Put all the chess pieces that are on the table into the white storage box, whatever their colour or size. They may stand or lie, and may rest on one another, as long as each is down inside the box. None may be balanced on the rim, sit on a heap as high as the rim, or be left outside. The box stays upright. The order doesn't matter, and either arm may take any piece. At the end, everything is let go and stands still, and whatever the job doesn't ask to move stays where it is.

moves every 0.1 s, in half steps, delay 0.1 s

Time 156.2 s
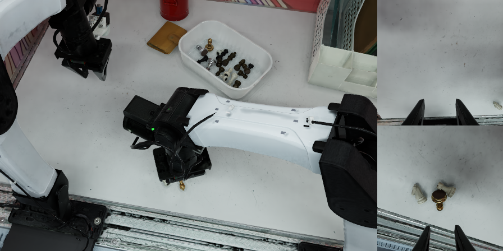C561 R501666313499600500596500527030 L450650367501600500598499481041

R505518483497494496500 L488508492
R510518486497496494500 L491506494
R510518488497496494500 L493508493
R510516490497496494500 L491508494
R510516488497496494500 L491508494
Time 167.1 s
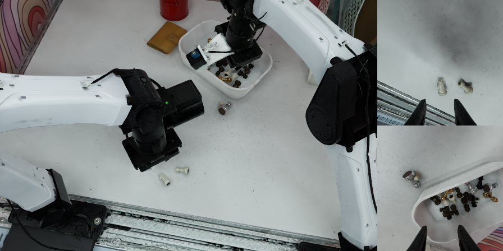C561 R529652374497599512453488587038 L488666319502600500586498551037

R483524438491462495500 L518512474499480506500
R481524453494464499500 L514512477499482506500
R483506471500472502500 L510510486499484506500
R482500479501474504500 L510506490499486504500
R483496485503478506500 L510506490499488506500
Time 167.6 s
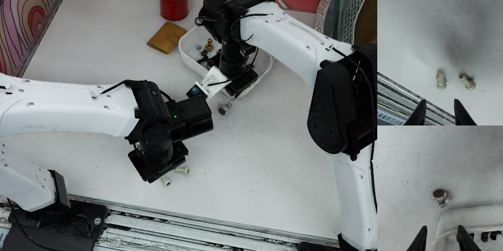C561 R527664364502600502435500576038 L490667315502600499581499559037

R485498482501478506500 L510506490499490506500
R485498482499480506500 L512504490499492504500
R485492486501482506500 L509504494501494504500
R484490491501484506500 L508502497501496504500
R486492488499484506500 L506502499
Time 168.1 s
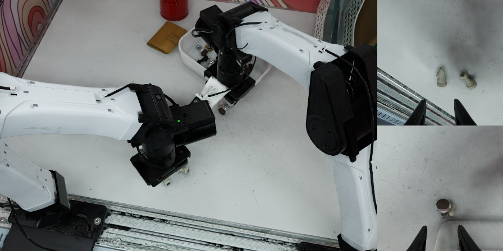C561 R527668362503600501428502569038 L491667314502600499579499561037

R486494490497484505500 L504502499
R490498488497484505500 L504502499
R489502486494484503500 L504502499
R489502486494488503500
R487498486494492503500
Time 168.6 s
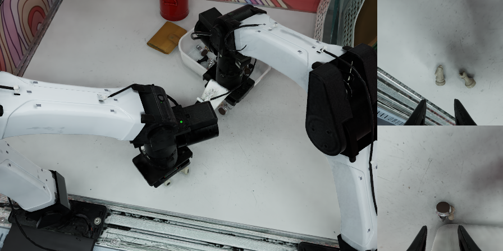C561 R526669362503600501423502564038 L493667314501600499578500562037

R490498488494496503500 L496502501
R490498488494496503500 L496500501
R492498489494498503500 L496500501
R492498487494498503500 L496500499
R492498489494498503500
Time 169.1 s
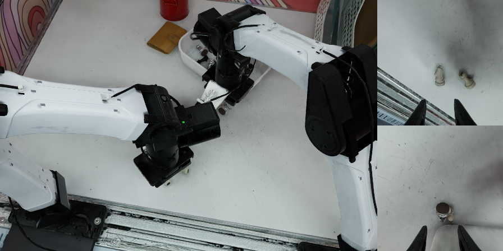C561 R526669362503600501422502563038 L492667314500600500578500562037

R492498489
R497498492
hold
hold
hold
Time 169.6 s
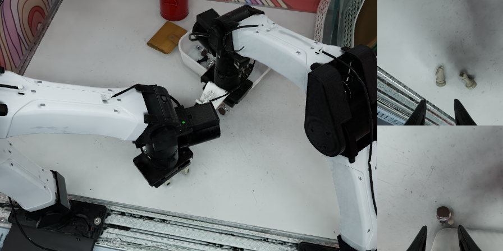C561 R525668360502600499422502562038 L492667314500600500578501562037

hold
hold
R502504502513504502500 L500518500
R502506500525506502500 L500536500
R502504500535508502500 L500554500
R494482513548510506500 L502564502
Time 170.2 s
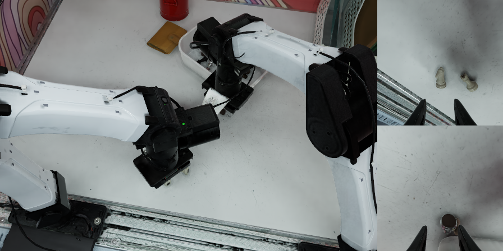C561 R527674356504600501422503562038 L491672313498600499578503562037

R487492539546510510500 L509550503
R489520551538510509500 L513536506501500494500
R493524550526510508500 L513520506501500494500
R496526537519508505500 L509518505
R499528529513508502500 L504522501
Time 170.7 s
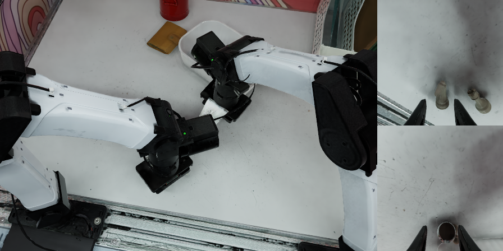C561 R524677360500599515423490563038 L492677314499600499578502562037

R504524522510506500500 L500520500
R507520515508506499500 L500518500
R508512513506506499500 L500512500
R510506510506506499500 L500510500
R510506510506506499500 L500510500
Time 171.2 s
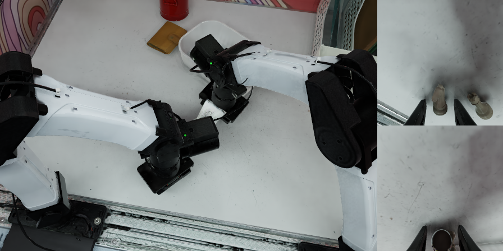C561 R524679360500599516423490563038 L492679314499600499578501562037

R510506510506506499500 L498510500
R510504508506506499500 L500508498
R508506509504506499500 L500504498
R507504507504504499461 L502500500500500498462
R507504507504504499461 L500498500500500498462
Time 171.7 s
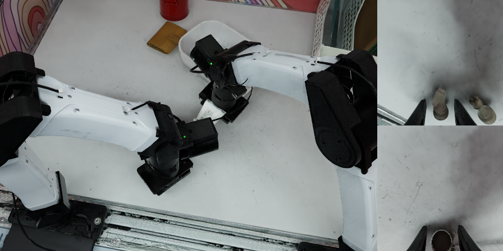C561 R524680361500599517424489564023 L492680314499600499578501562016

R508474501504504499477 L500470498500500498484
R508444490502504500477 L500440498500500500484
R507414484502502500477 L500410498500500500484
R505382481 L502386500
R498390490505502503490 L496414499
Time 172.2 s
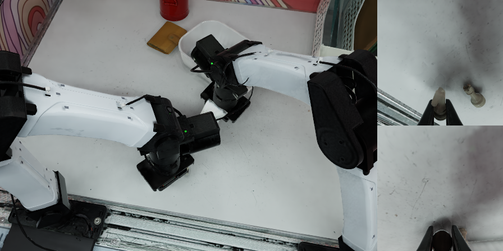C561 R525673360502599517424491565023 L495669314502600500578498562016

R497414496507502505490 L483450495
R501450492 L478480492497500507490
R504470489 L484488493
R501472492 L493486495
R501472494 L495486497
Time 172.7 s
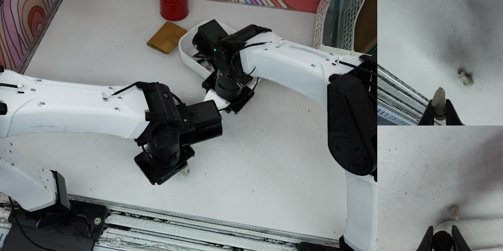C561 R526668359502598517425490565023 L492666314499600499578502562016

R499472496 L498488498
R496476499 L502488500
R496486499 L504492501
R496496501 L504496501
L504498501
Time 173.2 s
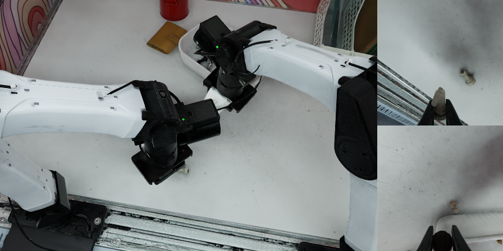C561 R526664359501598519425488565023 L492665314499600499578501562016

hold
R499500504
R499502504
R498500502
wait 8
R501472506505512505490 L503498504
R504444511510526510490 L505498505500502500490
R511420527511534516490 L505498505
R519406537511538518490 L501500506500504500490
R523412539509534517490 L497504505
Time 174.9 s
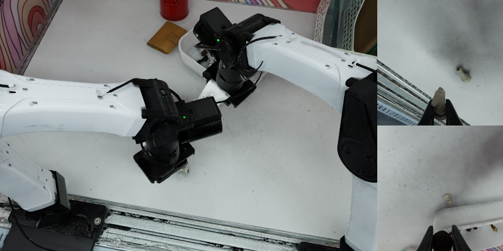C561 R525654364497597526436478574023 L493664314501600500579500561016

R532432543505538517490 L497506507500506502490
R534446545501540518490 L499504508500506502490
R536460555500544520490 L500504510500506502490
R536474565498544523490 L500504510500506502490
R535508569492544522490 L500504512500506502490
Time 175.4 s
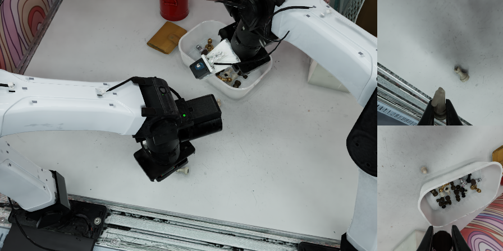C561 R532639377492593536460464585023 L493663315502600500580499559016

R532536567483544521490 L500506510500506502490
R528560564481544520490 L500506512500506502490
R525568561479544520490 L500506510501506504490
R519580549479544518490 L502506512501506504490
R516586544479544518490 L502506512501506504490
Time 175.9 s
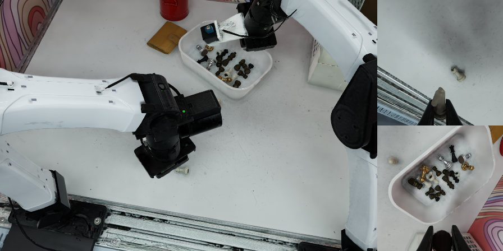C561 R538645390492594533486467593023 L494662316503600501582497557016

R512598532477546516490 L498510513501506504490
R508602525476546514490 L496512511499506506490
R507606517476548512490 L506506535503516504490
R506608511473550511490 L519498560505526503490
R505598505473552509490 L526492579506534501490
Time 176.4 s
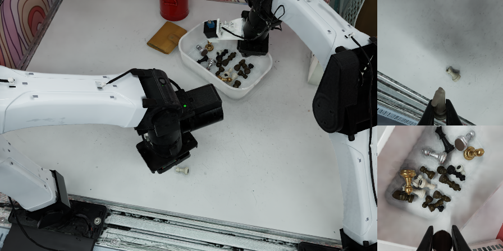C561 R540661396495597524514477596023 L496661321504600501585496553016

R504588501475552507490 L527492583509540503490
R505566493479538506490 L524494579509544505490
R506546491485524505490 L522496579509544505490
R506532491489514504490 L521496582511544506490
R505528495491508504490 L519498582511544506490
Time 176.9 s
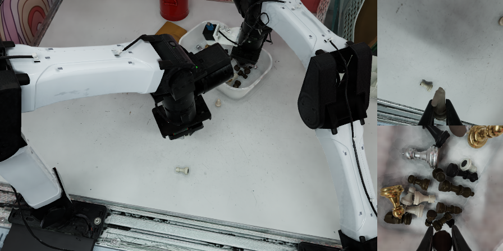C561 R540670396497598517535485593023 L505656339511599507594488532016

R508498490493518505517 L521498582512544508490
R512468488495530509517 L521500582510544508490
R512472486495526507515 L510508557508534509490
R520448478497528509500 L507510550506530509490
R527424471500530510500 L506512548506530509490
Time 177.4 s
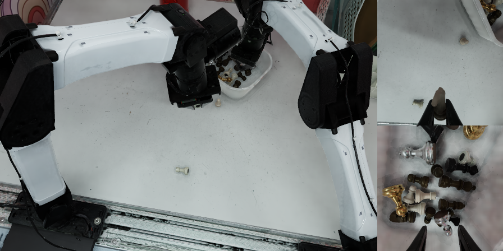C561 R541668394498599515546488588039 L509653351513599510598486511016

R532412464502530510500 L514510554508528509490
R541416454502536510500 L518510568509530506490
R547434445498540511500 L519510574510534508490
R552454438496544511500 L523512583512536508490
R554464440496546513500 L524514587512538508490
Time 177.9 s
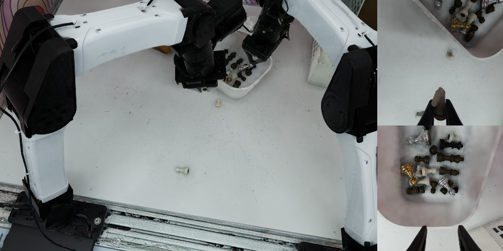C561 R550653384498599515564490576039 L515650365516598515599485493016

R554470440498548513500 L523520585512540508490
R553470442500548512500 L525524585512542508490
R541478454502540512500 L527530585512542508490
R533484466502534512500 L529536582512542508490
R526492473502528510500 L529546580512540508490
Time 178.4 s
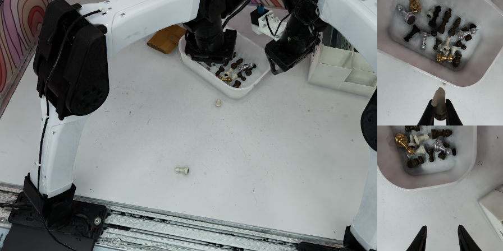C561 R559648373499599514580492559039 L521650380519596519595487472016

R524498473499526508500 L526556579510540508490
R523498471497524509500 L525570573510540510490
R525496471499524508500 L524582567510540510490
R527496469499524508500 L520596553510540510490
R527496467499524508500 L518602546512540508490
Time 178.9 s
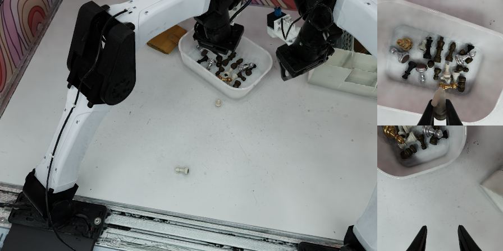C561 R564648367499599513588495547039 L525660393518596521587494452016

R525496469499522508500 L515596536511540506490
R525498469497522507500 L511594528511540506490
R525500467497522507500 L508578521507530505490
R526502465497524507500 L507562515505520503490
R526504463495524507500 L504548511502510502490
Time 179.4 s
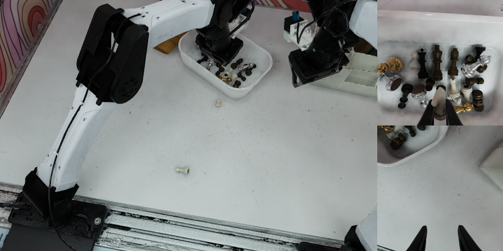C561 R570647361499599511594497535039 L527670397520595523576500435016

R526504465495524507500 L502542510
R526504465495522507500 L499514504498506502518
R526508461493522505500 L496486501498506502518
R524508461495520505500 L494458489500508502516
R522506464495520505500 L493438481502508500500
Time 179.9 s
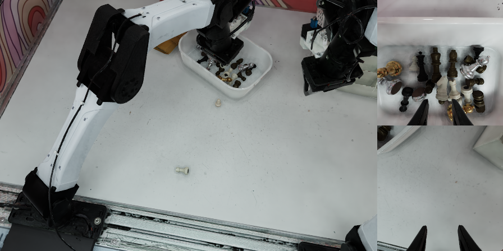C561 R575647355499600509597499522039 L527668397520595523574501433032

R519508468495518505500 L491434473502508500500
R521508468495518505500 L491420459503508495500
R522510464492520503500 L490420445505508493500
R517508469492516503500 L494450452503508495500
R516508467492516503500 L496468446503510493500
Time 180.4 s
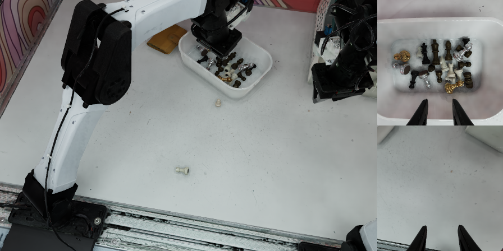C561 R579648350500600507599499511039 L524653389522594524572501431033

R520510464492518503500 L496484442505510493500
R527514457491520504500 L489502429505510493500
R529512456492522503500 L498496429510510488500
R527514457492522503500 L505502438513510483500
R523514457492522501500 L507512450513508483500
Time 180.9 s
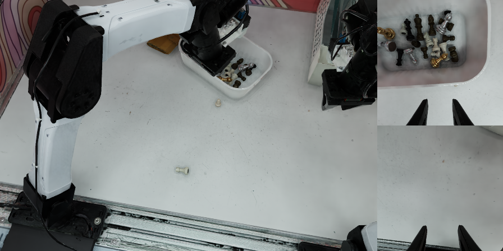C561 R584649345500600504600500500039 L519655372524595522567500426033

R514512467492516501500 L512512476512504486500
R513510471492516501500 L516520487512502486500
R512510476494514501500 L517522493512502486500
R514512473494514501500 L510526488510502488500
R512510474494512501500 L512518490508500488500
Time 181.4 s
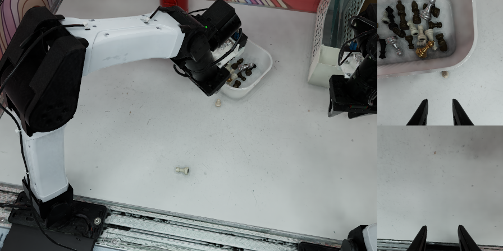C561 R586650342500600502600500492039 L518661367527593523565500424033

R510510476494512501500 L514512498508500488500
R510510478494510501500 L514508501508500490500
R510510478494510501500 L513510504508500490500
R510510478494510501500 L511512502507500493500
R508510478494510501500 L508512501507500493500
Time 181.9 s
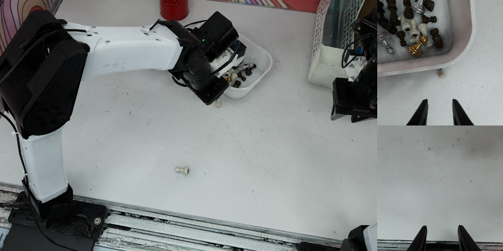C561 R588651340500600501599500487039 L519664365529592524564500423033

R508510476494510501500 L508512501507502495500
R506508479494508501500 L509508503507500495500
R505506481494506501500 L509502505507500495500
R505506483496504501500 L509498505505500495500
R503506485 L507498505505500495500
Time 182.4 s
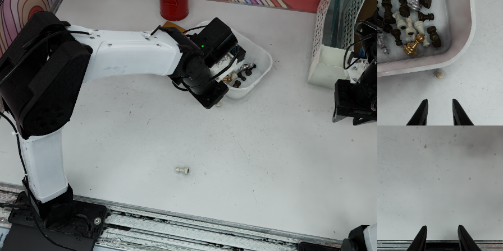C561 R588651339500600501599500484039 L519666365530592525564500423033

R503506485 L507500503505500495500
R503506485 L505500503505500495500
R504506487 L505498503
R501504492 L505496503
R499502496 L505494503
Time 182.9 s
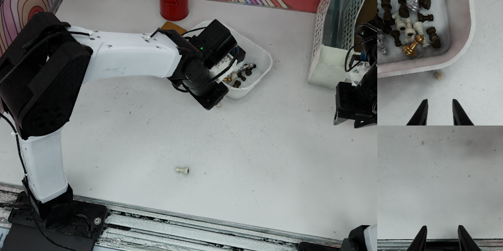C561 R589652338500600499599500483039 L520666365532591526563500423033

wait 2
L496502501
L496504501
L498502500
hold
L508530509
L517556517
L522574522
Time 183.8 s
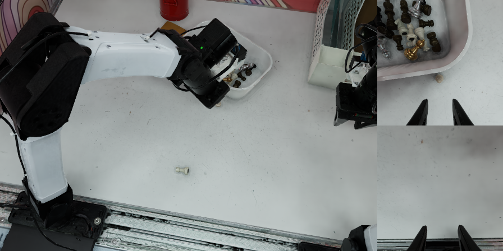C561 R589652337500600499599500483039 L521665366534590528563500423033

L520584519
L517574517
L515546514
L512532510
L508524509
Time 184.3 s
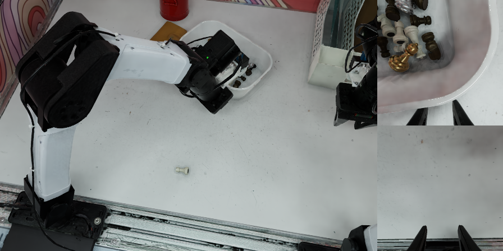C561 R589652337500600499599500483039 L524675368533590527563500423033

L505524505
L503524504
L502526502
L500526502
L500522502
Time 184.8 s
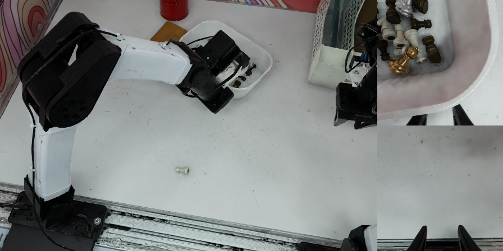C561 R589652337500600499599500483039 L524678368532591527563500423033

L503508504498500500466
L505496503500500498466
L495462495500500498486
L478440480500500500492
L466410469500500500492
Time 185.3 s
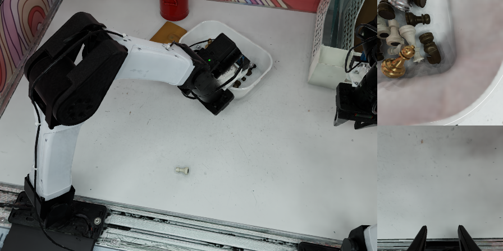C561 R589652337500600499599500483039 L524678368531591526563500423008

L460382467502500498492
L465408472
L471454475
L478492480493500507492
L483502483493500507492
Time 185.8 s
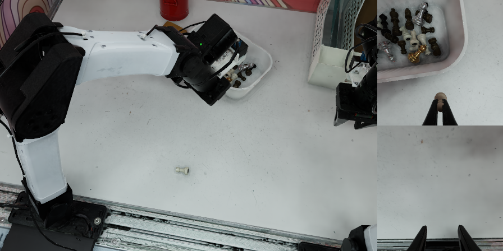C561 R589652337500600499599500483039 L520663365534590528563500423008

L486500488
L490496492
L493496495
L495494497
L498492498
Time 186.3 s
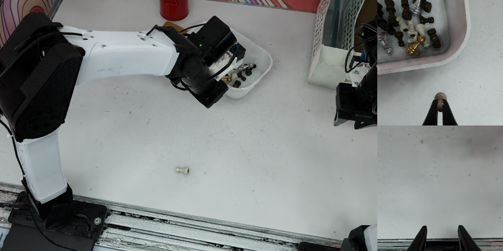C561 R589652337500600499599500483039 L519664364531591526563500423008

L500492500
L500492500
L500492500
L500494500
hold
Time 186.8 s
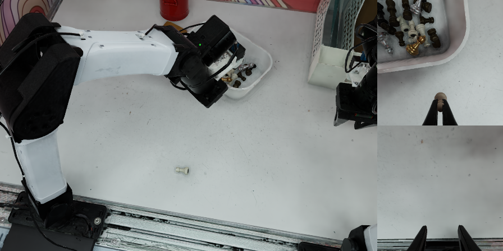C561 R589652337500600499599500483039 L519662364532591526563500423008

hold
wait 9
L501486516498498500493
L499472531496494503493
L497458553495492505493
L496458568493490507493
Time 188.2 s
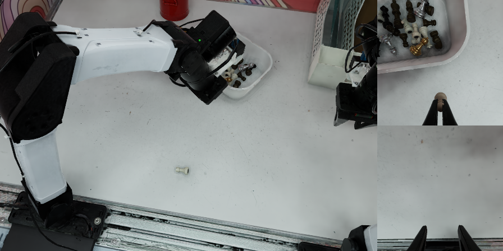C561 R589652337500600499599500483039 L519655369532590529566500425008

L488478569486490513493
L483496562483492517493
L480506558481494520493
L480510558481496520493
L480518560481496518493
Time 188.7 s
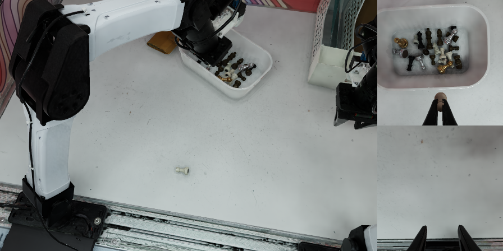C561 R589652337500600499599500483039 L519649384526592528572501430008

L481528562479496518493
L480546556479496518493
L481560552479496518493
L480578538481496518493
L483588531482496515493
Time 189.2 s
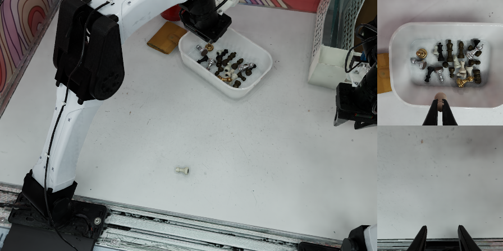C561 R589652337500600499599500483039 L518653399519595524576501435008

L485596519484494513493
L489598518487494508493
L492588514491492506493
L494584513494490503493
L495568509494492503493
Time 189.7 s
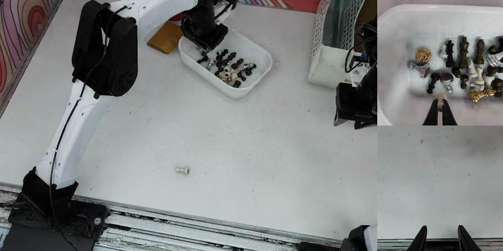C561 R589652337500600499599500483039 L516667401514597518578501438008

L495556507496494501493
L497542507496496501493
L495538505496496503493
L494498503498506502516
L494468501503514504516
